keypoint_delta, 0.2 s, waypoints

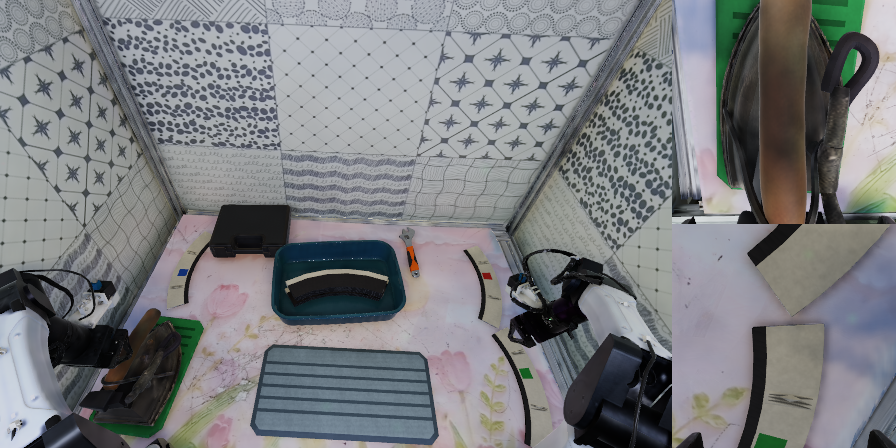R 471 730 355, -8 98 18, 93 1 38, 79. L -429 633 254, 3 98 21, 100 -2 -4, 79. Camera 820, 2 72 69, 100 -2 0

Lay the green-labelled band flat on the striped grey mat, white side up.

R499546510503500501495502497 L500540487494499506503498505
